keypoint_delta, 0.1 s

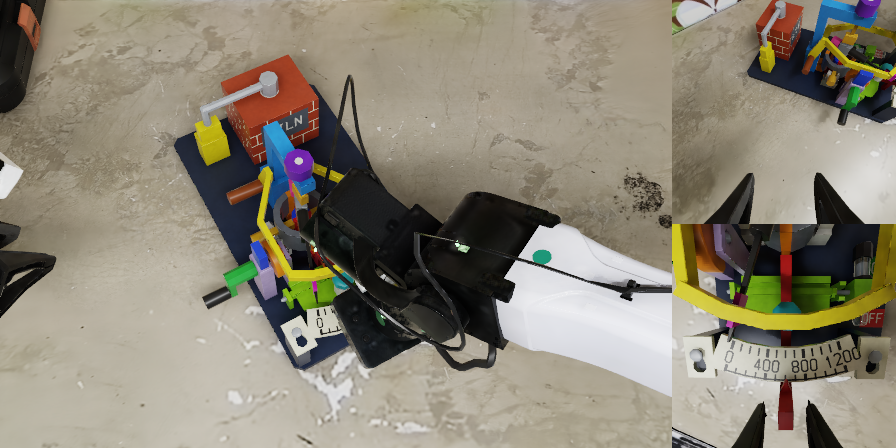R 54 607 213, -14 97 21, 87 1 50, 31. L -257 524 243, 46 68 57, 78 0 -62, 43. Camera 709, 2 89 46, 100 -2 0

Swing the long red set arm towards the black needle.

R499507501500501496507500501 L500500500503500497496500503
